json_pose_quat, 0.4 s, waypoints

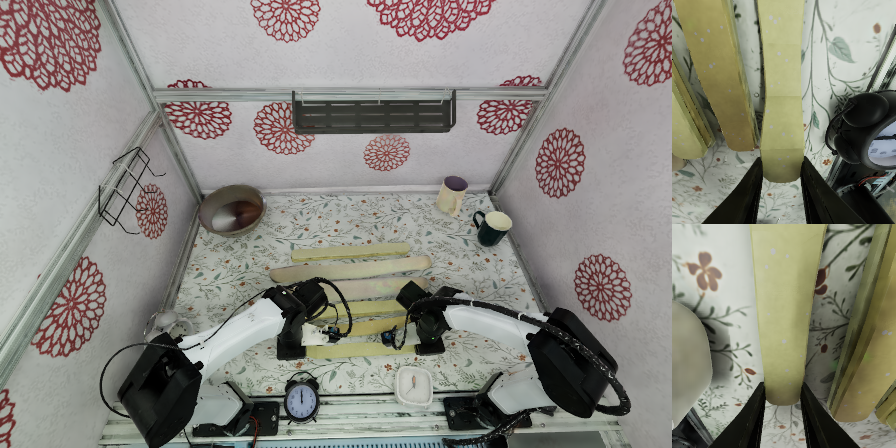R 163 -171 15, -2 -1 -100, 100 8 -2, 35. L 147 170 61, -2 1 -100, -100 -5 2, 35. Camera -119 70 892, 63 -2 -77, -3 -100 0
{"right": {"position": [0.163, -0.171, 0.015], "rotation": [0.001, -0.680, -0.733, 0.010], "gripper": 0.035}, "left": {"position": [0.147, 0.170, 0.061], "rotation": [0.001, 0.724, -0.690, -0.012], "gripper": 0.035}}

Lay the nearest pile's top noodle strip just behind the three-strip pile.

{"right": {"position": [0.166, -0.173, 0.089], "rotation": [0.000, -0.689, -0.725, 0.006], "gripper": 0.025}, "left": {"position": [0.148, 0.187, 0.089], "rotation": [-0.002, 0.723, -0.691, -0.009], "gripper": 0.024}}
